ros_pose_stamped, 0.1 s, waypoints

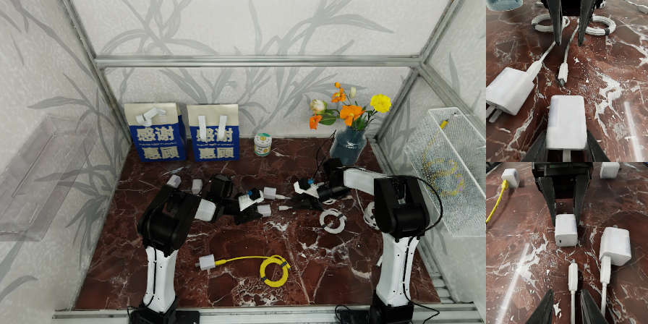R 373 -110 46, -8 85 -51, 100 9 -1, 28. L 356 23 22, 14 -87 -48, -99 -16 1, 35. Camera -111 84 875, 63 -1 -77, 0 -100 1
right_pose: {position: {x: 0.3734, y: -0.1100, z: 0.0463}, orientation: {x: -0.588, y: -0.641, z: -0.330, w: 0.366}}
right_gripper: {position: 0.0280}
left_pose: {position: {x: 0.3559, y: 0.0230, z: 0.0219}, orientation: {x: 0.655, y: -0.556, z: 0.387, w: 0.334}}
left_gripper: {position: 0.0348}

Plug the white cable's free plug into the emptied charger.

right_pose: {position: {x: 0.3795, y: -0.0880, z: 0.0203}, orientation: {x: -0.591, y: -0.638, z: -0.327, w: 0.369}}
right_gripper: {position: 0.0277}
left_pose: {position: {x: 0.3779, y: 0.0209, z: 0.0199}, orientation: {x: 0.637, y: -0.578, z: 0.374, w: 0.347}}
left_gripper: {position: 0.0000}
